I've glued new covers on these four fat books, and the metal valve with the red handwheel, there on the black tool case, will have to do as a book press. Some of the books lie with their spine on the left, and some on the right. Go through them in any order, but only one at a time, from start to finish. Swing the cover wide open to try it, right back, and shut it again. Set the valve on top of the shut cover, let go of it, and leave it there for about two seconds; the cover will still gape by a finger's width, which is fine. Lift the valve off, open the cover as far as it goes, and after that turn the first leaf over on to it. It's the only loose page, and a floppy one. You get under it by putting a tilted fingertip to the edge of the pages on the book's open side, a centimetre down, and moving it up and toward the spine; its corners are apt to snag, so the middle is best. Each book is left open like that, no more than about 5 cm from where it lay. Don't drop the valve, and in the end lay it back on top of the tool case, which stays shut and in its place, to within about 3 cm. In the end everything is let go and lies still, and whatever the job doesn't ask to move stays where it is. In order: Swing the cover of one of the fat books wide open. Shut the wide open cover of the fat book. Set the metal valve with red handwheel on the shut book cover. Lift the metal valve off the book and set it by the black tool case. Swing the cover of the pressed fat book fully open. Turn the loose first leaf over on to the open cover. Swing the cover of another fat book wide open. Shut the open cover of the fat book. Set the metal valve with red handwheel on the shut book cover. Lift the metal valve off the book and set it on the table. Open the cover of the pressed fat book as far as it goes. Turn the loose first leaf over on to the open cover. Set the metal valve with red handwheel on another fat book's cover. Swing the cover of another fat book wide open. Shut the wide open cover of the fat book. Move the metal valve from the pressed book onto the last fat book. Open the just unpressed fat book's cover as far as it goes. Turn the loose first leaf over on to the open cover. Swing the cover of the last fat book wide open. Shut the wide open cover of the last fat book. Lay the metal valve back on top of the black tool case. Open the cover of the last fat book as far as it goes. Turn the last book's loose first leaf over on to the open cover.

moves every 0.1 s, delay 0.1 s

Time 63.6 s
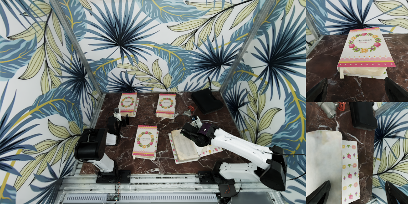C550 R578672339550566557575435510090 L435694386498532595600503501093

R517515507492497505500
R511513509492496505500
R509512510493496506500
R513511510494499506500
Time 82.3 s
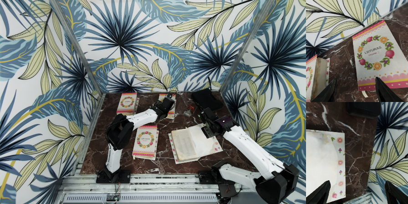C550 R592670342547577543579442517090 L513680399501556583587541471062

L537524490492506497511
L538526490492506496511
L545526491492507495506
L537526490493507497500
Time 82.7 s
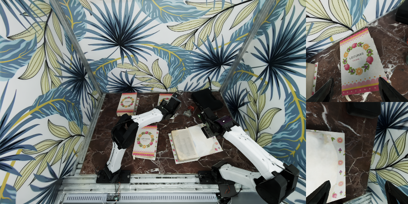C550 R592670342547577543579442517090 L526680397510557581588534466073

L537527490492507497512
L538528490492507496512
L545528491492508495506
L537530490492507496500
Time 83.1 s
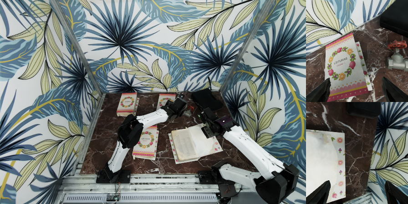C550 R592670342547577543579442517090 L538681396518559579588526460084

L537535489491508496508
L538538490491508495508
L542539491491509494505
L537537490492508496500
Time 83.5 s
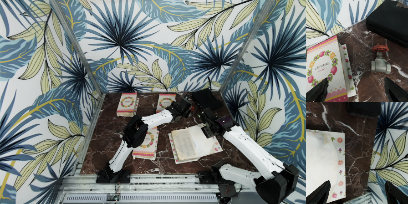C550 R592670342547577543579442517090 L549684394528560575587518454092

L528540491492508496500
L520539494492507496500
L516540497493507495500
L514539499494506496500
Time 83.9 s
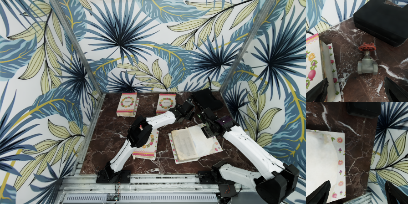C550 R592670342547577543579442517090 L557690392535563569585510448092

L512539498494506497500
L509539498495505498500
L506539499495504499500
L504539500495504499500
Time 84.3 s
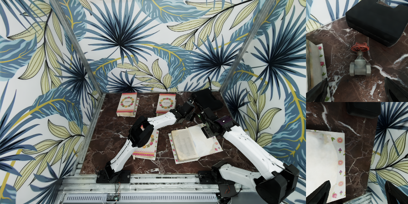C550 R592670342547577543579442517090 L560693391541562566583505444092

L504539500495504499500
L504539500495504500500
L503536499496503500500
L502533499496502501500
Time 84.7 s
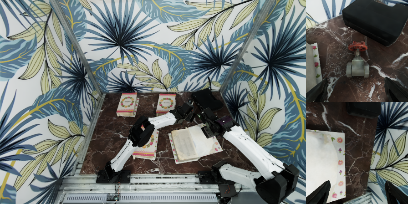C550 R592670342547577543579442517090 L562696391544562564582501442092

L500530499497502501500
L500529499497502502500
L500529499497502502500
L499529499497502502500
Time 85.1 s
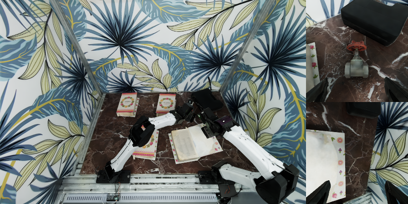C550 R592670342547577543579442517090 L562697391545562564581500442092

L498527499497501503500
L498519500498501502500
L500506500
L501497501
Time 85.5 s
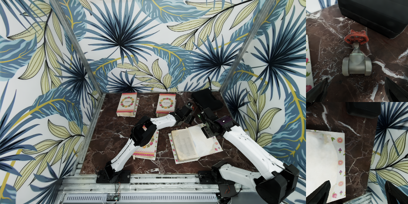C550 R592670342547577543579442517090 L561705391544565561581500441092

L501494501
L501495500
L500496500
L500496500
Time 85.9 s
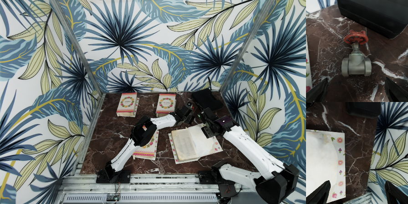C550 R592670342547577543579442517090 L562705391545565561581500441092

L500496500
L500497500
L500497500
L500497500
L500497500
L504503506
L508508510500499500500
L509509511
L508518511
L503525508498499503500
L503525508498499504500
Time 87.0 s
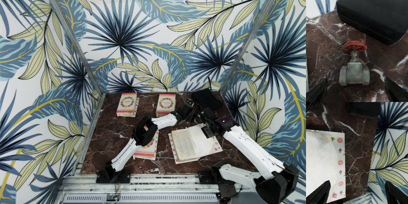C550 R592670342547577543579442517090 L565704394547562563581499441092

L501521506498499503500
L501517505498499503500
L501515505
L502516506
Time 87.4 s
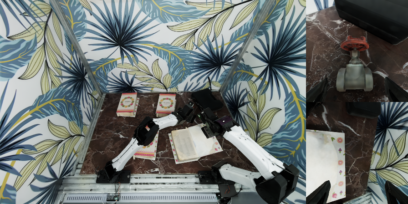C550 R592670342547577543579442517090 L566707395546563562581499441092

L501519506
L500521505498499503500
L498518503498500503500
L498515502
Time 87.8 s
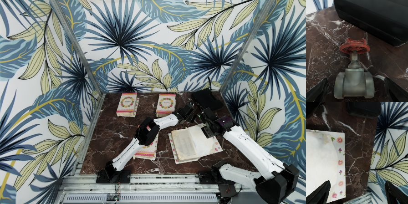C550 R592670342547577543579442517090 L567709397546563563581499442092

L498512501
L499511501
L499511500
L499511500
L499511500
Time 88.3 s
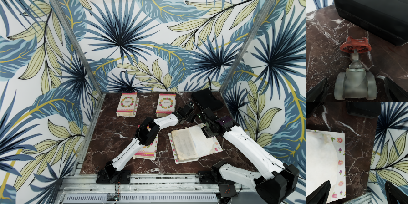C550 R592670342547577543579442517090 L567710397545564563581499442092

L499509500
L499505500
hold
L501497500
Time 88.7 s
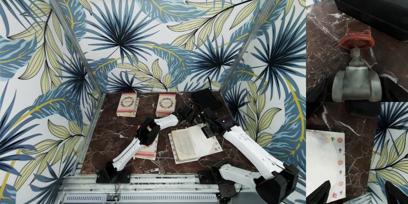C550 R592670342547577543579442517090 L566713397544566561581500442092

L501497500
L501497500
L501498500
L501497500
L501498500
L501498500
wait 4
L500499500500500499460
L500499500500499500460
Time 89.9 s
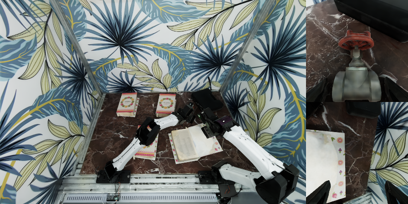C550 R592670342547577543579442517090 L567713397544565561581500442083

L500499500500500500460
L500499500500500499460
L500499500500499499460
L501499500500500500460
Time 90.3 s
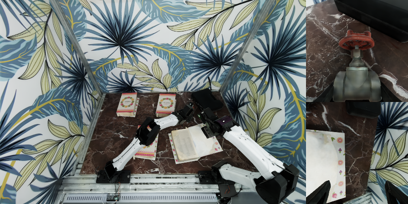C550 R592670342547577543579442517090 L567713397544565562581500442058

hold
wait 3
L500487500
L500476500
L498460501501499498490
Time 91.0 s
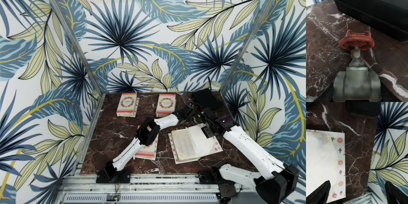C550 R592670342547577543579442517090 L566713397543566561581501442058

L497445502503498496490
L487426504506496491490
L488427505506496490490
L493429507507497489490
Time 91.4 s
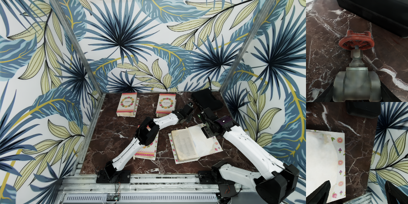C550 R592670342547577543579442517090 L563712395540571558581502442058

L492411514511495483490
L495419513511496484490
L498425512511496485490
L507429514512497484490
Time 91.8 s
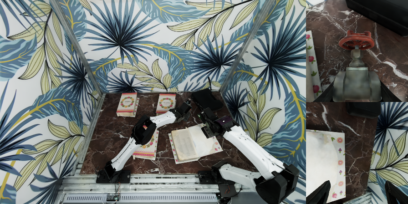C550 R592670342547577543579442517090 L558706395539571559583501444058

L490422514512495483490
L489426514511495484490
L492426514511495484490
L503426517513496483490
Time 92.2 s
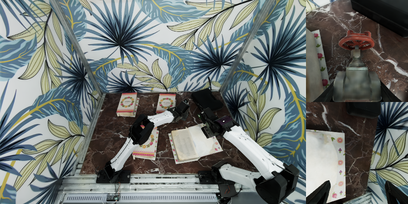C550 R592670342547577543579442517090 L554703395538570560584500446058

L489419516513495482490
L489425513512495483490
L494427510512496484490
L503429515513497484490
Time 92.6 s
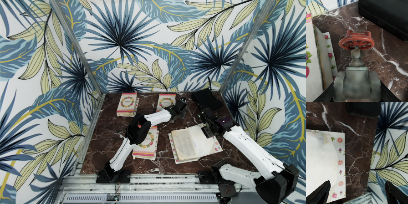C550 R592670342547577543579442517090 L550698396538569561586498448058

L493430514513496484490
L479430514512494484490
L481431514512494484490
L490429516513495484490
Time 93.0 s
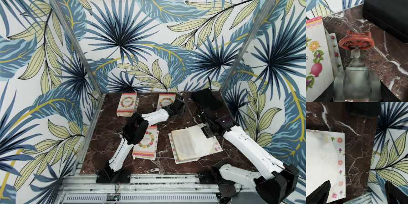C550 R592670342547577543579442517090 L545696396538568562587497450058

L487427519514494483490
L488433514513495484490
L477435514512494485490
L470432517512493484490
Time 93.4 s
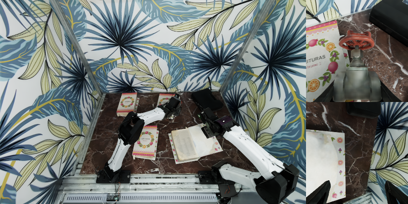C550 R592670342547577543579442517090 L539692398537567565589495454058

L464431518513492484490
L476433516513494484490
L489435514514496485490
L488439513514496485490
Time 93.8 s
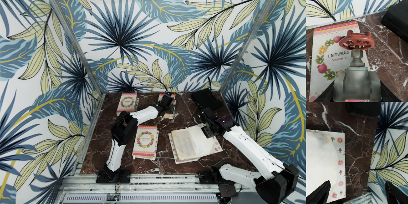C550 R592670342547577543579442517090 L526689401534566567592493461058

L478443511513495486490
L466443512512493486490
L471441516513493486490
L469440519513492486490
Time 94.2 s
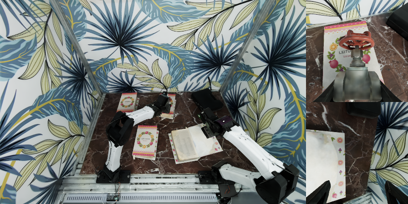C550 R592670342547577543579442517090 L518688402532566568593491464058

L471442517514493486490
L466446514513493487490
L475448512513495488490
L472449515513494489490
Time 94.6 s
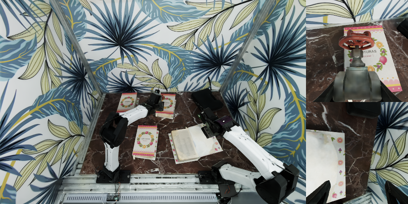C550 R592670342547577543579442517090 L506686404528566570595489472058

L470451515513493489490
L464453514512493490490
L472453513513494490490
L471454515513493491490
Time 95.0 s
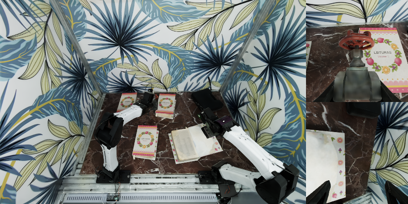C550 R592670342547577543579442517090 L494686406524567571597487479058

L470457514513493492490
L465459514512492492490
L472458512513494493490
L469459514513493494490
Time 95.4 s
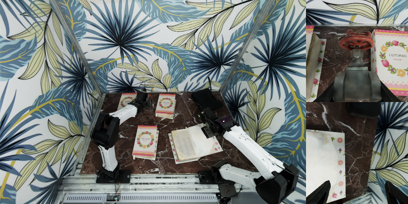C550 R592670342547577543579442517090 L483686408519568571598486487058

L468461514512493494490
L463463514512492495490
L470463513512493495490
L468465512511492496490
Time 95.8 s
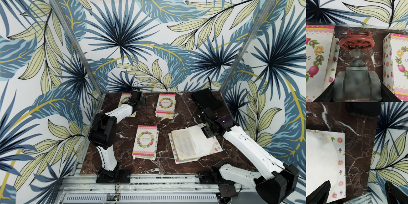C550 R592670342547577543579442517090 L471687411513568572599486496058

L468467512511492497490
L462470513510491498490
L469470511510492498490
L467473511510491499490
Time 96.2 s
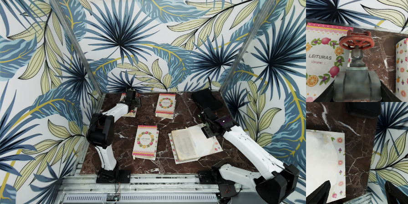C550 R592670342547577543579442517090 L460688413507569572599486504058

L466477512509491500490
L471477511509492500490
L466482513508489501490
L463486514507488502490
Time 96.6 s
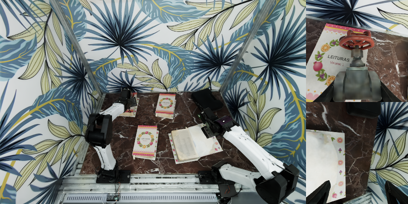C550 R592670342547577543579442517090 L451689414501570571598487512058

L468487514507489502490
L476494514507491502490
L485497514508493502490
L492495514510495501490
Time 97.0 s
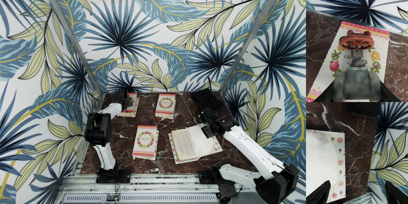C550 R592670342547577543579442517090 L442693414493572569597490520058

L495494514511496501490
L496492513512497500490
L497493512511497500490
L498494511510497500490
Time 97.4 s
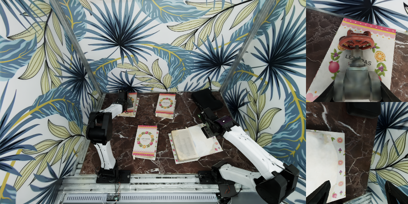C550 R592670342547577543579442517090 L441696415492572569597490522058

L499496509508497500490
L499499507507498500490
L499501506506498501490
L499502504506498501490
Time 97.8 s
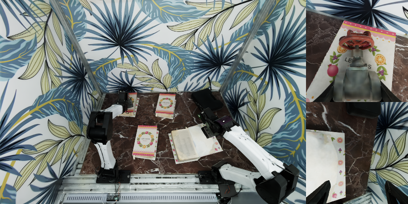C550 R592670342547577543579442517090 L441696416492569572597489522058

L499502503505498501490
L499501502504498501490
L499501501503498501490
L499501501503498500490
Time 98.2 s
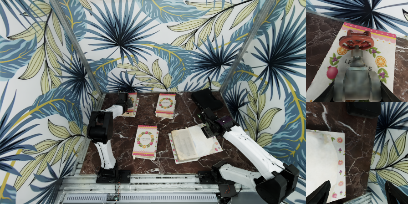C550 R592670342547577543579442517090 L441697417491568573597488522058

hold
hold
hold
hold
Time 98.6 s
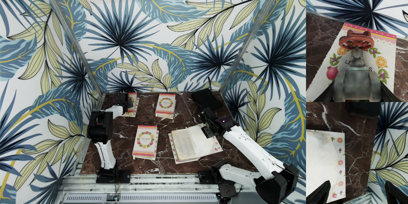C550 R592670342547577543579442517090 L441697417491566574597488523058

hold
hold
hold
hold
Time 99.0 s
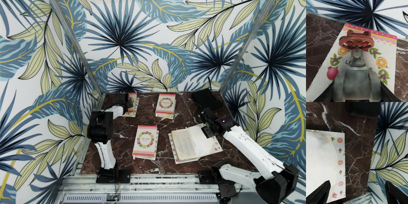C550 R592670342547577543579442517090 L441697417490566575596488524058

L500499500500500500535
L500499500500500500535
L500500500499501500530
L500502498
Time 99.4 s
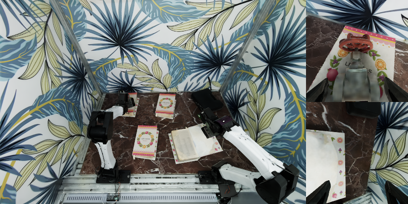C550 R592670342547577543579442517090 L441696418490564576596487524091

L500503497
L500503497
L500503497
L500502498
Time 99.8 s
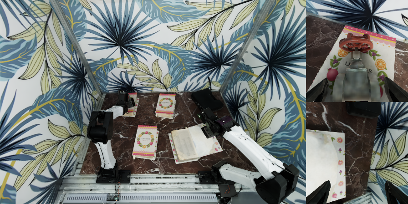C550 R592670342547577543579442517090 L441697418490565575596488524092

hold
hold
L502498501
L502498501
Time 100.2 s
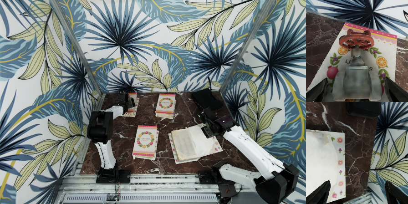C550 R592670342547577543579442517090 L441697417490566574596488524092

hold
hold
L500499501501500501460
L500499500501500500460
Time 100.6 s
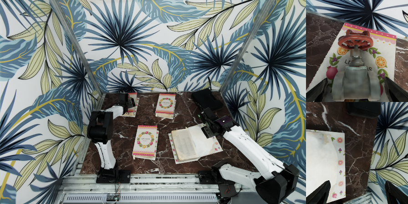C550 R592670342547577543579442517090 L441697417490566574597488523083

L499499500501499500460
L499499501501499500460
L500499501501500500460
L500499501501500500460
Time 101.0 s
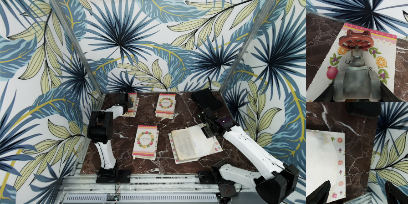C550 R592670342547577543579442517090 L441697417490566574597488523058

L499500500
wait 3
L500488500
L500477500
L499466494501498500490
L497454489501496501490
L493453476502491501490
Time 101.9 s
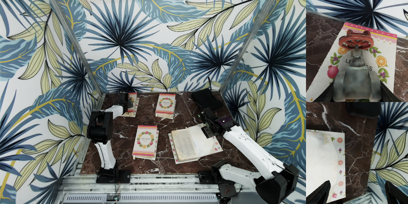C550 R592670342547577543579442517090 L441697416490568572597489524058

L490452469506487502490
L487452464509483503490
L488460475509485502490
L486468475509483502490
